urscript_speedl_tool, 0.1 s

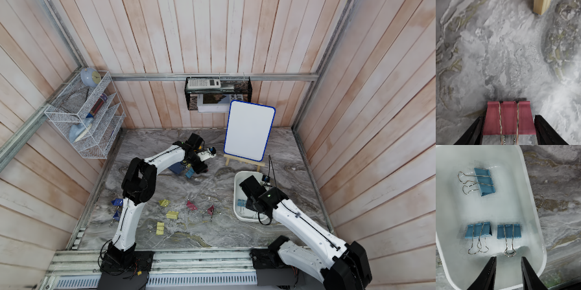R 177 787 311, 14 92 37, 95 -1 -32, 33. L -80 870 552, 35 92 17, 46 -1 -89, 55. Camera 895, 0 78 63, 100 0 0

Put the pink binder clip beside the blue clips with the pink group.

speedl(in_tool([0.000, 0.000, 0.000, 0.00, 0.00, 0.00]), a=5) # right
rq_move(166) # right
speedl(in_tool([-0.002, 0.000, 0.003, 0.01, 0.03, 0.01]), a=5) # left
rq_move(218) # left
